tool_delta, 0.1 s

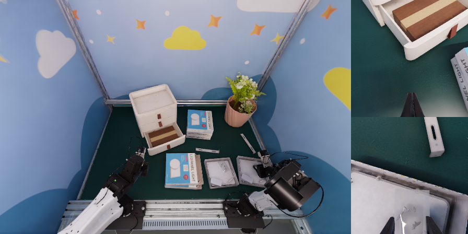R 519 869 347, -11 79 60, 99 2 16, 38. L -171 777 336, 13 67 73, 98 2 -20, 0. Camera 897, 1 76 65, 100 -1 0

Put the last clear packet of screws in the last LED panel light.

R500500500500500500512 L506507509501499496500
